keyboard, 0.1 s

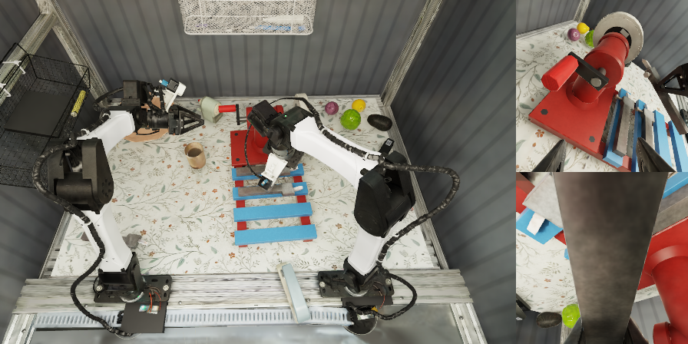R 78 699 507, 15 91 39, -84 -9 53, 24. L -187 657 616, 93 29 22, 34 -48 -81, 57. Camera 863, -1 84 54, 100 1 0

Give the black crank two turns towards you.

R> x24 L> d2 f2 w10 i4 e2 j1 x1
